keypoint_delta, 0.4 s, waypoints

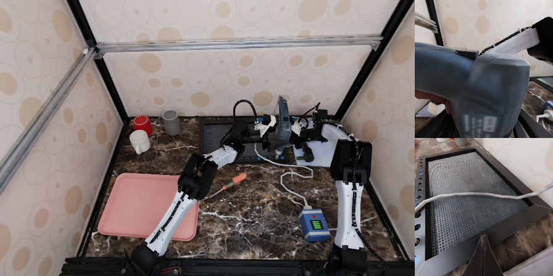R 343 844 706, -74 59 33, 42 1 91, 0. L 288 695 602, 99 -12 -5, -5 3 -100, 76. Camera 877, -2 76 65, 100 3 0

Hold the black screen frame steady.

R499508498506507497506508497 L500492499503495543497494464
